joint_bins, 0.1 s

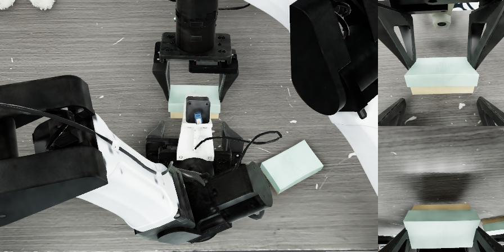R joints 41 142 126 -92 -14 40, 288 -7 56, -38 0 -93, -3 -100 1, 79. L joints -75 116 48 12 -64 -53, 235 -5 33, 92 1 -38, -1 -100 -3, 90. Camera -122 14 733, 46 -2 -89, 0 -100 2

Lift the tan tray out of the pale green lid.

128 128 128 128 128 128 215 130 129 128 131 129 131 255
